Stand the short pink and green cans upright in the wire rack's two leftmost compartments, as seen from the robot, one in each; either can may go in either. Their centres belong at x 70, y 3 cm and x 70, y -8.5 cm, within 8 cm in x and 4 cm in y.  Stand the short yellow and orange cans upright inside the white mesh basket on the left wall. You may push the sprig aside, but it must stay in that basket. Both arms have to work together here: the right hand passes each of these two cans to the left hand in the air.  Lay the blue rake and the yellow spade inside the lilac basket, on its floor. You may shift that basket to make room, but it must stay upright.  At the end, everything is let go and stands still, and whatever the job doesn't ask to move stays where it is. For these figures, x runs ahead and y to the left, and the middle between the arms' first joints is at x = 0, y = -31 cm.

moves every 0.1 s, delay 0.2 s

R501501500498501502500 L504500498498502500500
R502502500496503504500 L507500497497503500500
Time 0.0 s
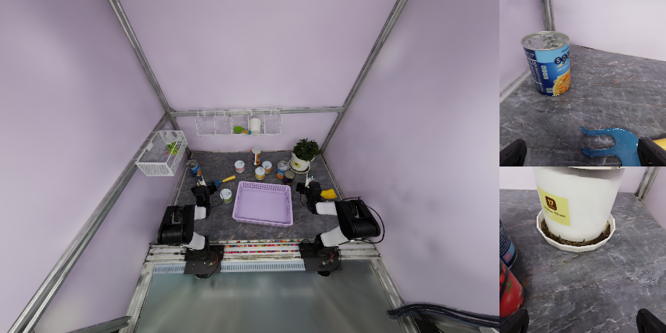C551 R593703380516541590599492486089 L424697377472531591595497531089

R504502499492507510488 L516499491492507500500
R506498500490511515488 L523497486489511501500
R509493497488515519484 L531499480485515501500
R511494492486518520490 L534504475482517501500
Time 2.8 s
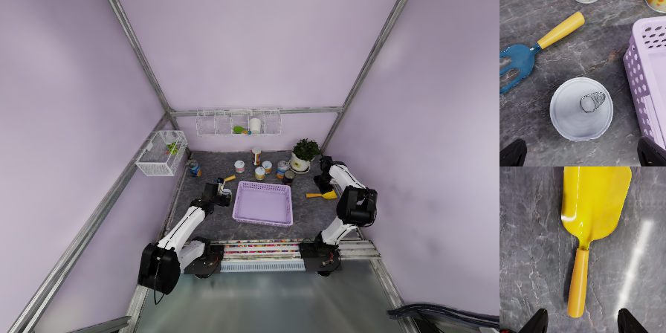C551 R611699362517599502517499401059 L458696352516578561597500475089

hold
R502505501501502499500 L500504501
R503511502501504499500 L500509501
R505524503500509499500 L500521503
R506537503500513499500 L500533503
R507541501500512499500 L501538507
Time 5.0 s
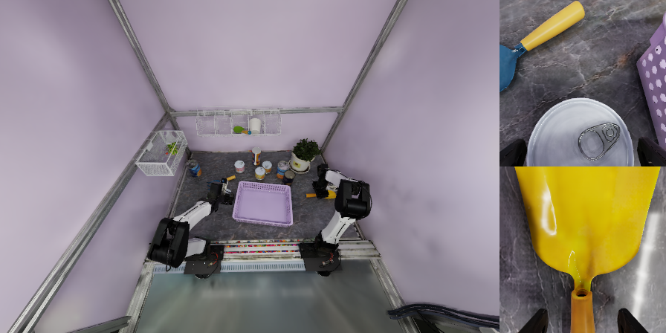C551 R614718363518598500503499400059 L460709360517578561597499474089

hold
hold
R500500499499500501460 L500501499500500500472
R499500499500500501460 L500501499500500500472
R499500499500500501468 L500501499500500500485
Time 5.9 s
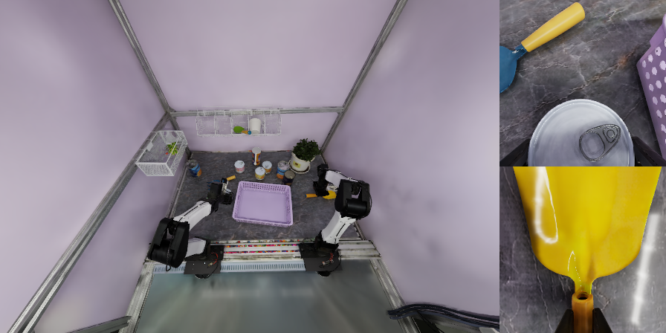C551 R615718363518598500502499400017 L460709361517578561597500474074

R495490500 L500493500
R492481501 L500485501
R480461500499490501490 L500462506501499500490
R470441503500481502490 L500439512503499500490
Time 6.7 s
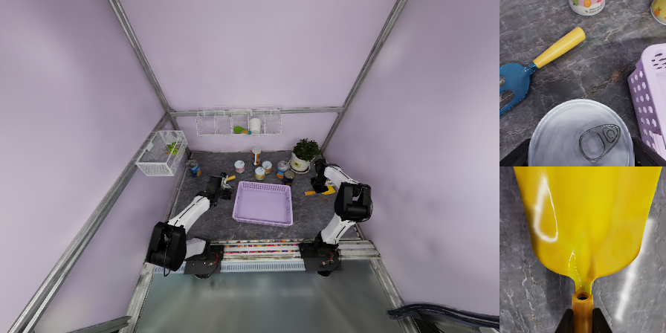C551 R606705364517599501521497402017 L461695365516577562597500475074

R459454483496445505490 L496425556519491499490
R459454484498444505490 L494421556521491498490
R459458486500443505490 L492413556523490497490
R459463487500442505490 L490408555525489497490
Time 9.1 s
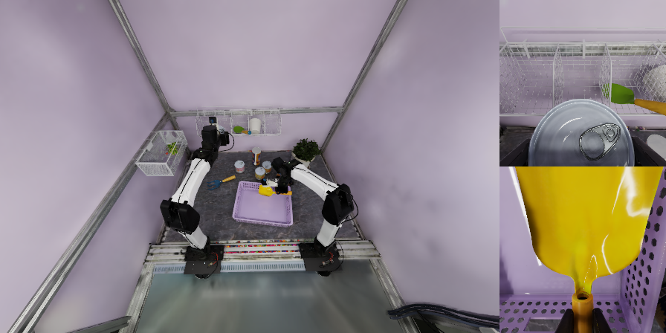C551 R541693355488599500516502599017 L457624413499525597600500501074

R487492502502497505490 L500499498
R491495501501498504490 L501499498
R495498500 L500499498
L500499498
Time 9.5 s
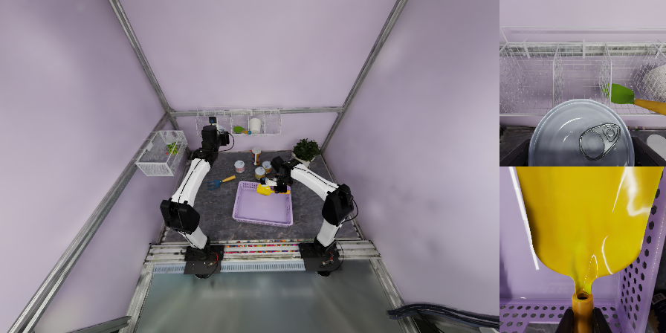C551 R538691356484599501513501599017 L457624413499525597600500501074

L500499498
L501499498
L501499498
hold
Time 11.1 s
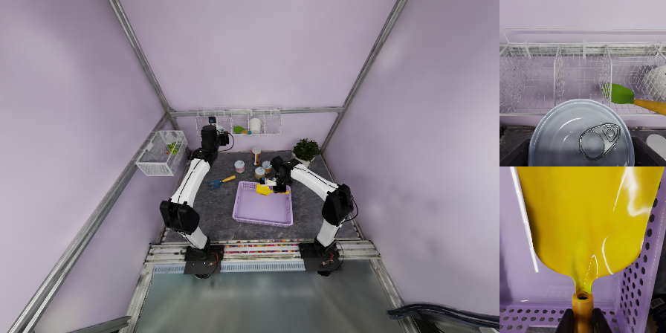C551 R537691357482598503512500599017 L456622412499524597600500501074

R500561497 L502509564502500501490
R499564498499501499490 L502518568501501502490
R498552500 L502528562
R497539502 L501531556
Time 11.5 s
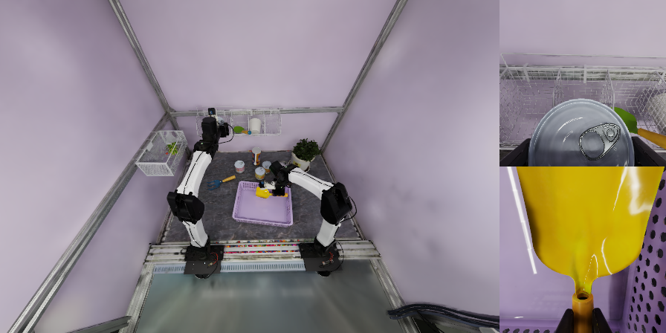C551 R537703356483599501512501599017 L456617425498518598600498502074

R497525504 L501539542495501502490
R498519502 L502545532491501502490
R501515498 L502551523488501502490
R503513495 L502553520487501502490
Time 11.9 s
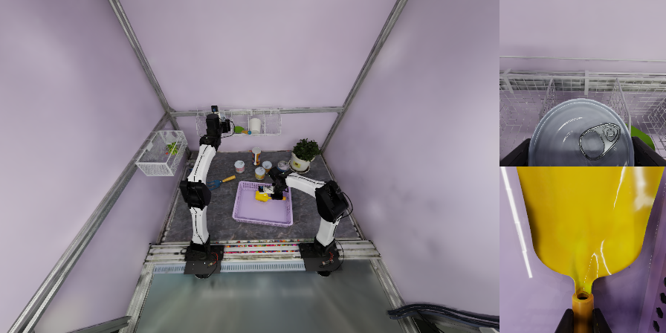C551 R536713357482598503512499599017 L455623441498518598600498502074

R504511493497502498490 L501550517489501501490
R504510493497502498490 L501545515492501501490
R504510493496502498490 L500537512495501501490
R504510493497501498490 L501532510496500501490
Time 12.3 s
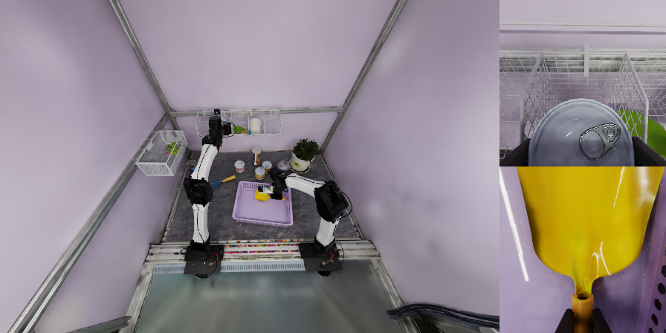C551 R535714358481598505512498599017 L456633445498526596600499502074

R504509493497501498490 L501528509497500501490
R503506495 L501520508
R501502498 L501517508
L501516508
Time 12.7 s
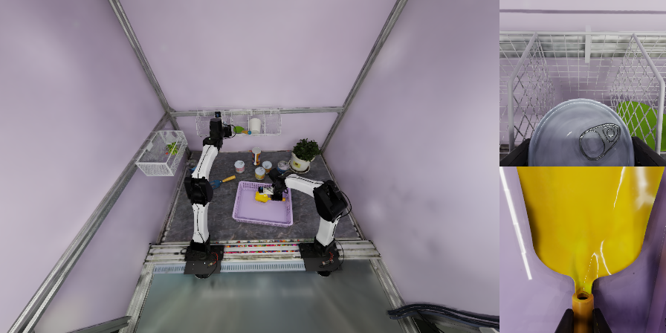C551 R536717356483598502513500599017 L456638445499529596600500502074

L501516508
L501516508
L501517507
L501517506
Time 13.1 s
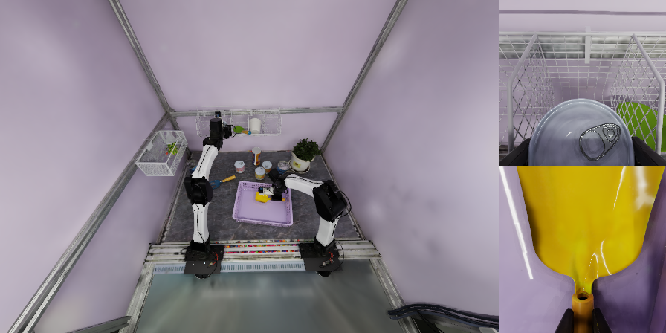C551 R536717356483598502513500599017 L456637446499529596600499502074

L501516505
L501509503
L500503500
L500501498
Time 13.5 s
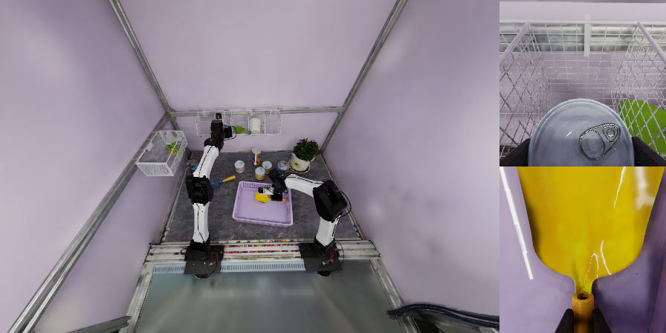C551 R536717356483598502513500599017 L456641447499529596600500502074

L500501498
L500501498
L500501498
L500501498
L500501498
L500501498
L500501498
L500501498
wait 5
R500500500500500500530 L500501499499500500514
R500500500500500500530 L500501499499500500506
R500500500500500500521
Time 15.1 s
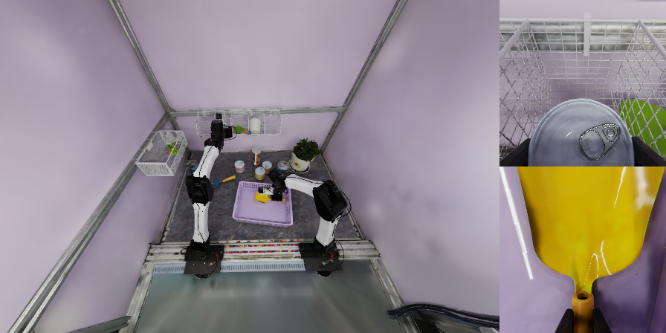C551 R536717356483598502513500599021 L456642448499529596600500501075

L500505501
L500506502
L500505502
L500505502
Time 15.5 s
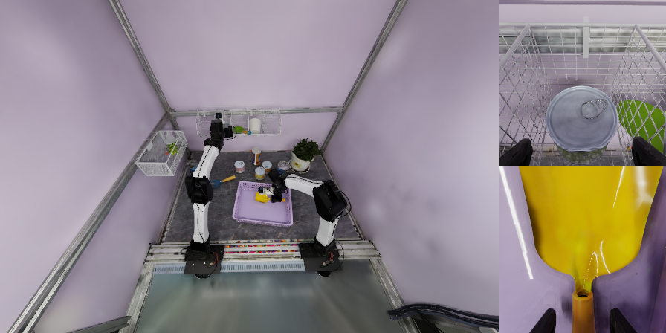C551 R536717356483598502513500599046 L456640447499529596600500501080

R500494501 L500502500
R500487501 L500499498501500500500
R497470500 L500490491502500500500
R494453500 L500480483504500500500
R474458490502499500500 L500472466503500500500
R459470477 L501463453503500500500
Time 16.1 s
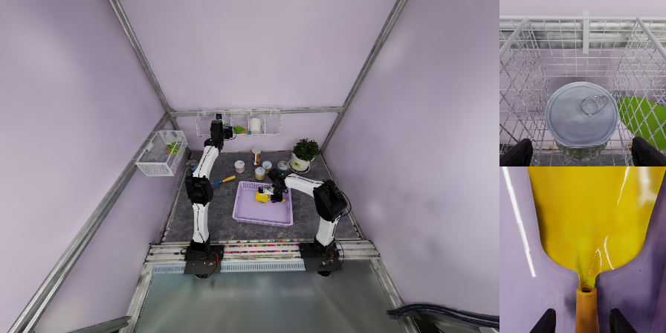C551 R536714356484599500513502599046 L456642446499531595600500501079

R449487462500500498500 L499482451496505507500
R448497458500502498500 L496507456488509515500
R452501461501505498500 L496547468478515522494
R454505463501506498500 L496581478470520526494
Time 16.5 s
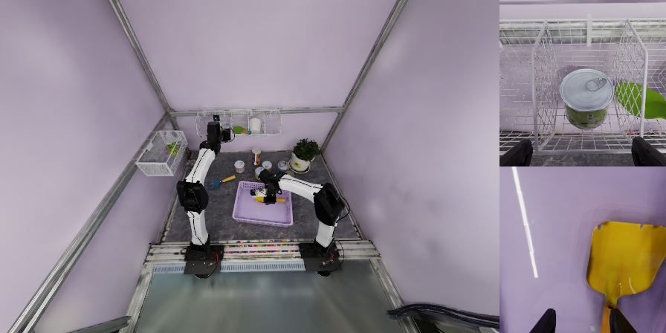C551 R522707346484599500507501600046 L454637433499533594600503500079

R466506468501507498500 L492596478465525527493
R475503473502507500500 L490599475464528525500
R486500478503505501500 L492600468464532522494
R493499480503503502500 L496600460463535519500
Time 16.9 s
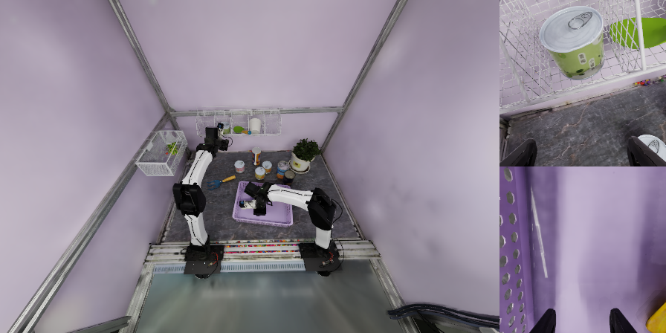C551 R509710331488599499505502600046 L452653425503555583595524480071

R499497478502501502500 L498594450463538514494
R500492477502499503500 L499587443463540510495
R500489475502497504500 L500579436464541504493
R501490473502497504500 L502572431465541499500
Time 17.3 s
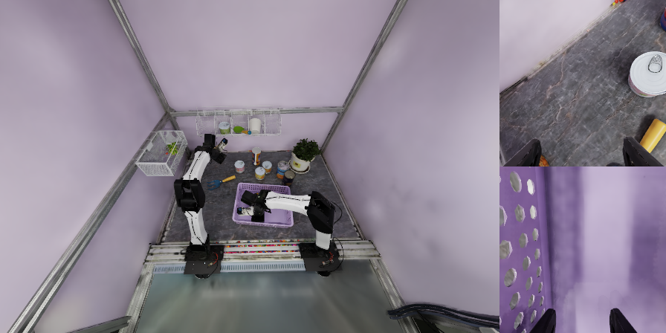C551 R508712322490600500506501600046 L448681413513583554575528440063

R502492474502497503500 L505555438471534495500
R503492474501497503500 L507540448477527493500
R502493481501498503500 L509524464485517493500
R501493487501499503500 L509515477490510494500
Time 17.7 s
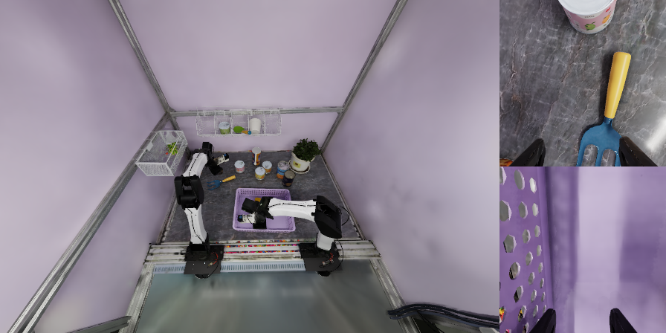C551 R509711312490599500500500600046 L446697398524594524550509414058

R499493494501500504500 L507512484492505494500
R498493498501501504500 L506510487493503495500
R497493499501501503500 L505510488493502495500
R497493499500501503500 L505510489493501496500
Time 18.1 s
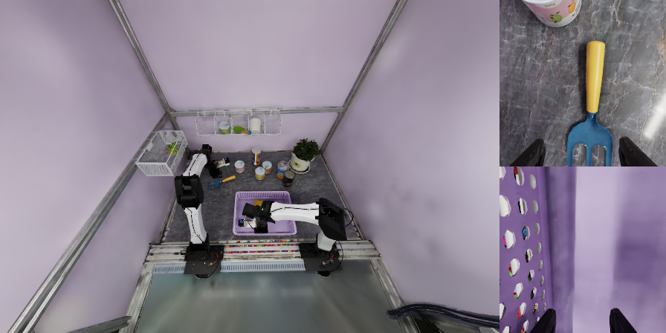C551 R510711309490599500498500600046 L447698395527594520543506410058

R497493500500501503500 L504510490493500496500
R497493500500501503500 L503508493495500497500
R497493500500501503500 L501504496497500498500
R497494500
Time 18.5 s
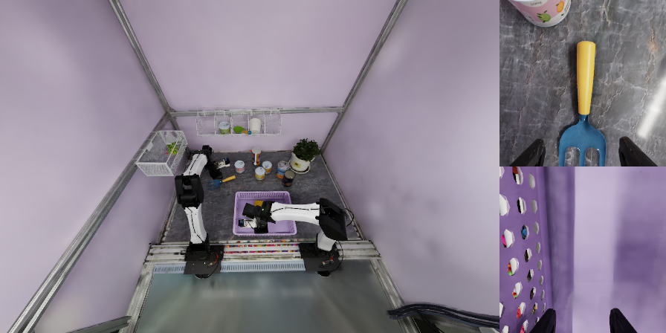C551 R510711309489599500498500600046 L448700393530594515542501409058

R498496500
hold
L500499502
L500499502
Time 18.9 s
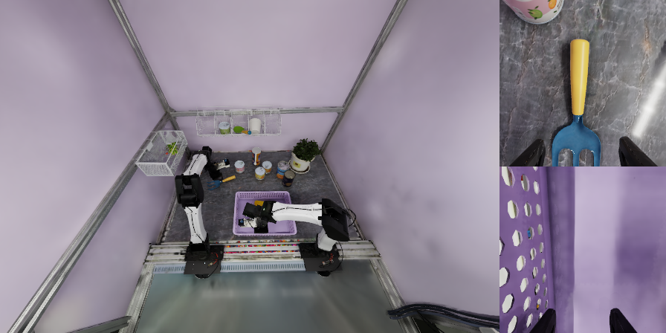C551 R510710309487599500499499600046 L448701392532594513542498409058

L500499502
L500499502
L500499502
L500499502
L500498502
L500498502
L500498502
L500498501
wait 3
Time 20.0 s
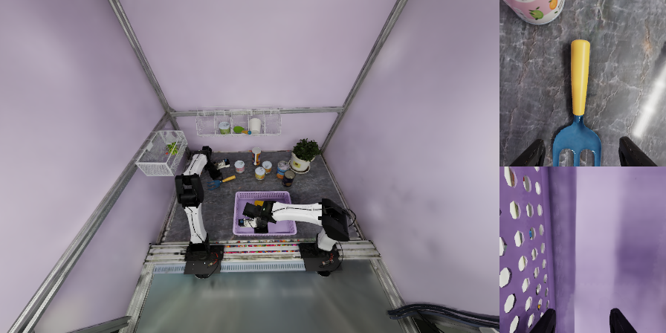C551 R510710309487599500499500600046 L448701392532594513542498409058

R499497504 L502504502
R499494508 L503510503500501501500
R500472518 L508523506500503501500
R502452527 L511536508500505501500
R513445544503510504507 L513541507500505501500
R527450555505520506507 L513541504500504501500
R544467562507532509540 L510535502
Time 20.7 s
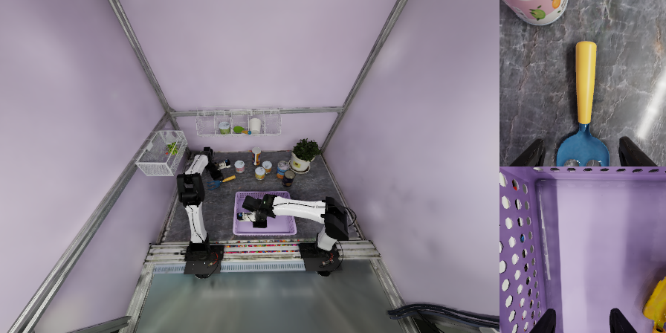C551 R507700316482598502502498600047 L449706395532594513541499409058

R548477569509540512536 L508530503
R551484570512544514520 L505523502
R553487570513547516500 L504519501
R556484568516547518500 L503514499
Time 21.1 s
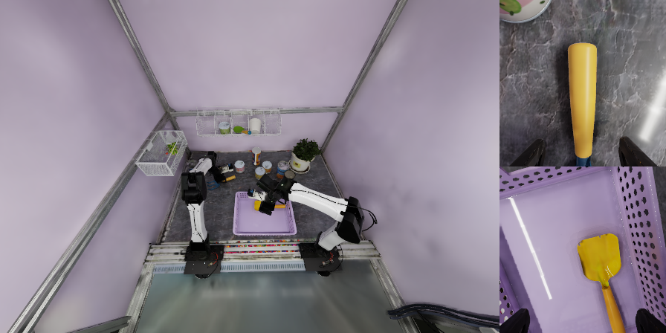C551 R520687336473595517535494593088 L452716396532594512538499408058

R560480567518548519500 L502510498
R564477560519547519500 L502509496
R565476555520546519500 L502509495
R552481541517536515500 L502509494
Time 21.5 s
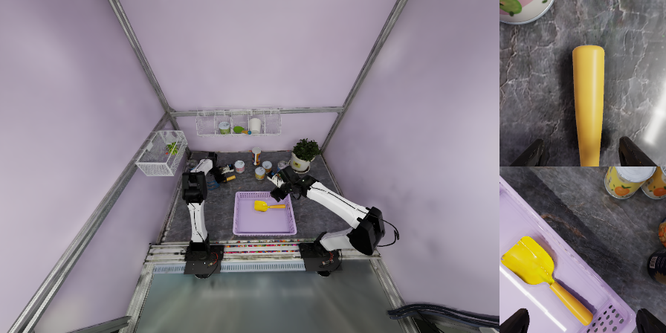C551 R540682355472586543576493565088 L452718397532594514538501408058

R539485531514528512500 L502509494497500501500
R520490521510516507500 L502508495
R510496514506509504500 L501505497
R505498510504506501500 L500502498
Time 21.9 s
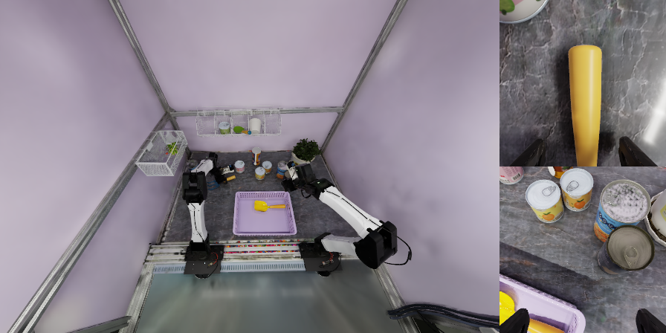C551 R557676366479575563594499533088 L453719396532594513538500407058

R504500508503505500500
R504501507503504500500
R504501506503503500500
R503502505502503499500
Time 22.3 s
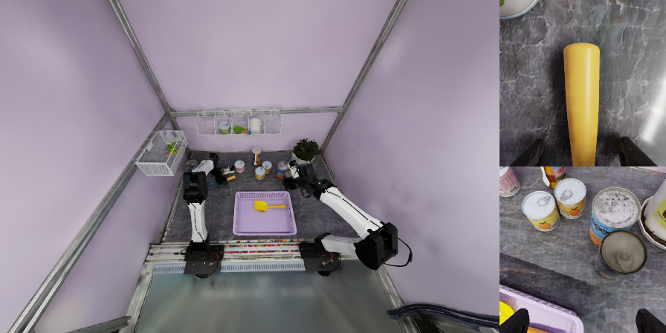C551 R558675367480572566596500529088 L453720396532594512538499407058

R503501504
R502500503
hold
hold
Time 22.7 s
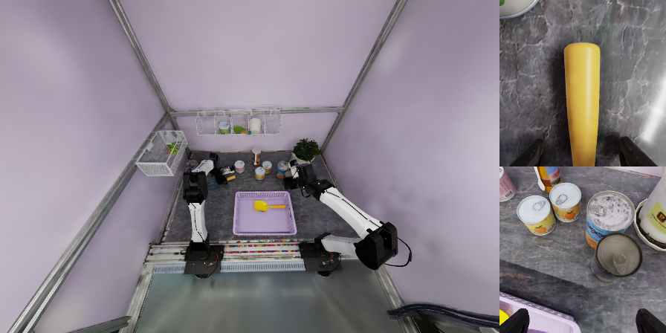C551 R558675368482571568596499527088 L453720396531594512538499408058

R500502499
R499502499
R499502499
R499502499
R500502499
R500502500
R500502499
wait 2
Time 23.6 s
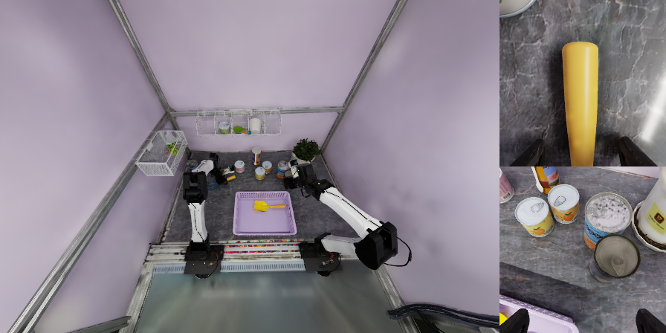C551 R559675369482571568596499526088 L453720395531594511538499408058

hold
L500499500500500500460
L500499500500500500460
L500499500500500500470
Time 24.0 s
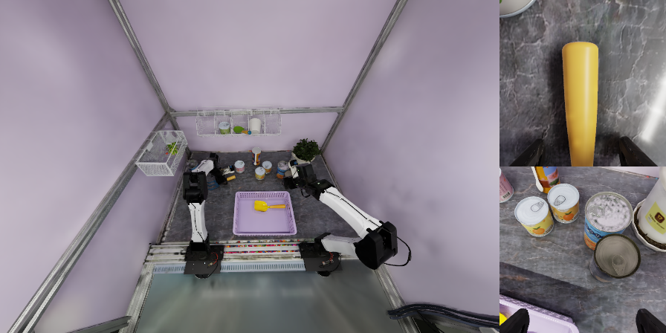C551 R559675369482571568596499526088 L453720395531594511538499408049

L500499501501500500490
L500499501501500500491
L500499501501500500491
L500500501501500500491
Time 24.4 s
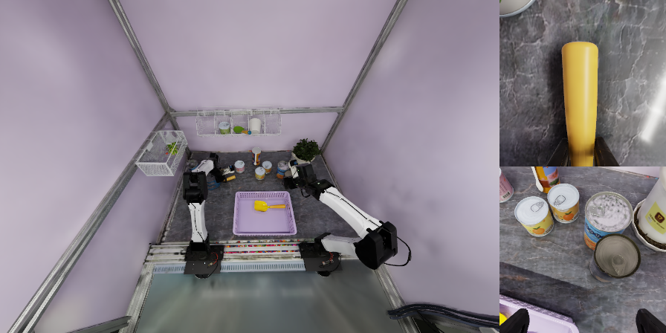C551 R559675369482571568596499526088 L453720395531594511538498408018

L496491499
L492483498
L499463489500502500490
L507444480500504500490
L528434470502507500490
L547433464504510500490
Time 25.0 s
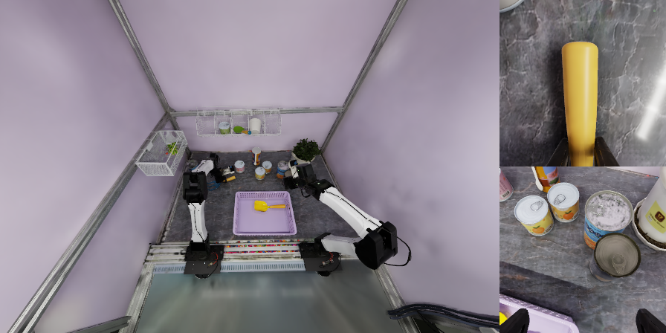C551 R559675368482571568596499526088 L453719393531595508538495408018

L561443452503512500490
L562458442500512500490
L552468437498510501490
L546470437499509501490
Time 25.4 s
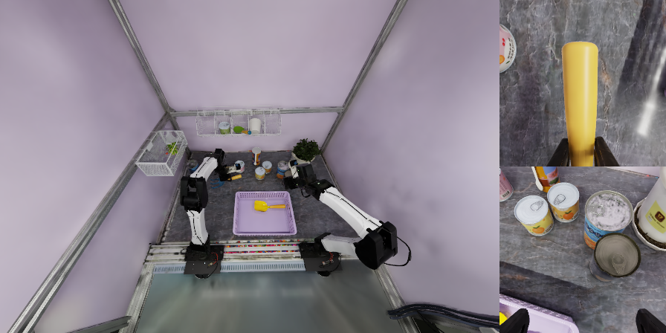C551 R559676368482571568596499526088 L469700382533594509526500403018

L544473437500509501490
L545475436501509501490
L548483435501511500490
L548489436500511500490
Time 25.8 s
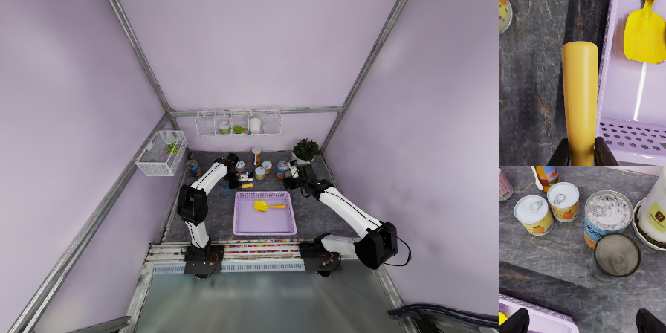C551 R559676368482571568596499526088 L486692362533594502512498401018

L549498439501511500490
L552503444502511499490
L551506447502511499490
L551506451503510497490
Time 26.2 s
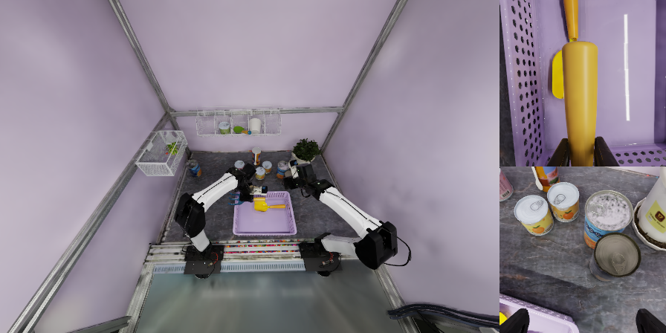C551 R559676368482571568596499526088 L504691339531595494494496400018

L538504464503507497490
L527505475502504497490
L514503490
L507502501502498499490
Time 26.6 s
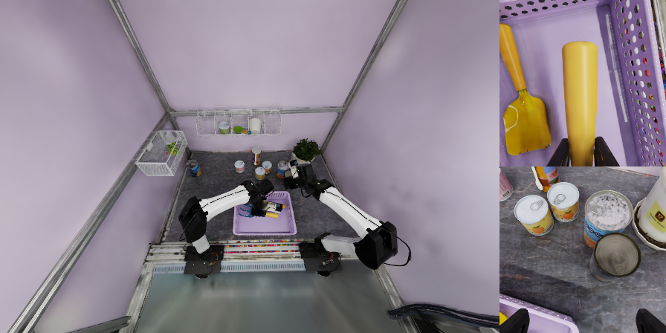C551 R559676368482571568596499526088 L519693320530595490478496403018

L503502504502498499490
L502502504
L502502504
L502502503
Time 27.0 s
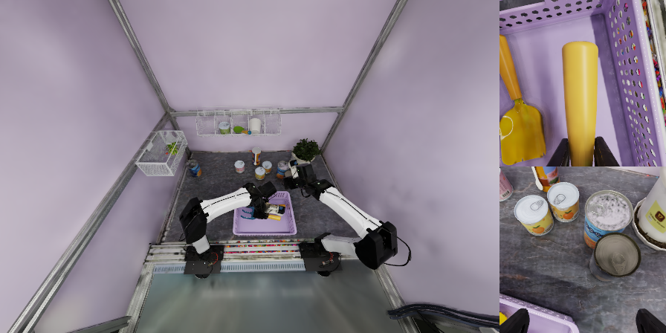C551 R559676368482571568596499526088 L521693319531595490478497402018

L501501503
L501501502
hold
hold
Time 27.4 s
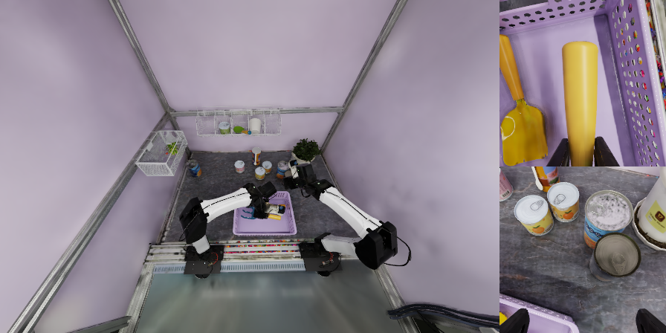C551 R559676368482571568596499526088 L521693319532594491479498402018

hold
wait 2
L500506500
L501512500500499501490
L502529499
